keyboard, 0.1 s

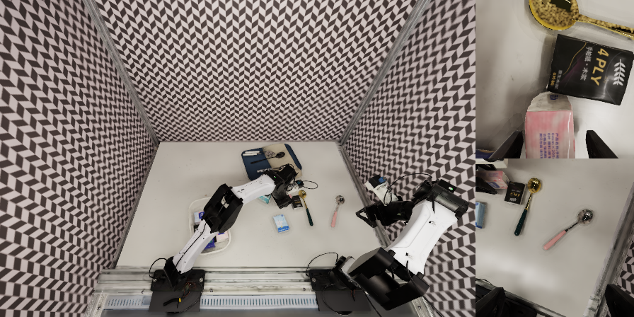R 463 652 298, -20 88 44, 92 2 38, 89. L 211 858 443, 35 93 12, 36 -1 -93, 55. Camera 885, -1 77 63, 100 1 0

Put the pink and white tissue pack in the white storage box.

L> x1
